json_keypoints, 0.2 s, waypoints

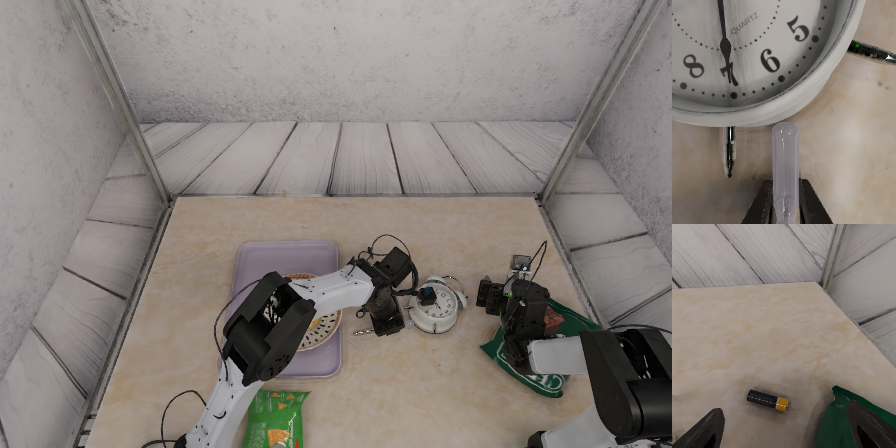R 382 -339 87, 89 -25 -38, -23 -97 9, 88. L 313 -74 19, 6 -36 -93, -98 -18 1, 17. Camera -135 66 879, 66 -1 -75, -1 -100 0
{"right": {"points": [275.5, -308.7, 132.1, 395.0, -286.5, 81.5, 369.7, -391.2, 91.5]}, "left": {"points": [305.5, -31.0, 130.4, 294.4, -77.7, 18.8, 330.9, -70.9, 18.5]}}

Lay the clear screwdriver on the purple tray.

{"right": {"points": [275.5, -308.7, 132.1, 395.0, -286.5, 81.6, 369.7, -391.2, 91.6]}, "left": {"points": [305.4, -31.1, 163.3, 302.3, -75.8, 51.5, 321.9, -72.1, 51.3]}}
